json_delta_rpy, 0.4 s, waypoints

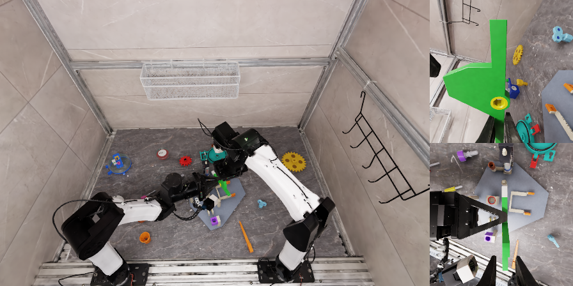R 272 -86 255, 17 20 -97, 38 -92 -12, 22. L 295 -55 174, 39 -91 -12, -32 -1 -95, 10. Camera -104 -50 896, 64 0 -77, -2 -100 -1

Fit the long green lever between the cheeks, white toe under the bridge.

{"right": {"position": {"x": -0.7, "y": -1.5, "z": 1.5}, "rotation": {"roll": -0.5, "pitch": -0.2, "yaw": -0.1}, "grip": 0.23}, "left": {"position": {"x": 1.5, "y": 0.5, "z": 0.4}, "rotation": {"roll": 0.0, "pitch": -0.2, "yaw": 0.0}, "grip": 0.00}}
